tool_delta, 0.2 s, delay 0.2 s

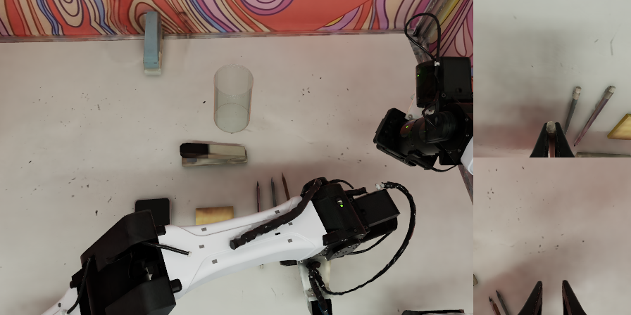R 303 594 349, 0 91 42, 89 20 -41, 21. L 140 671 178, 2 98 17, -99 4 -13, 5. Camera 723, 3 88 47, 100 -4 0

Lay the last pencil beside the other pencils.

R500500500500500500501 L507500534496493510495
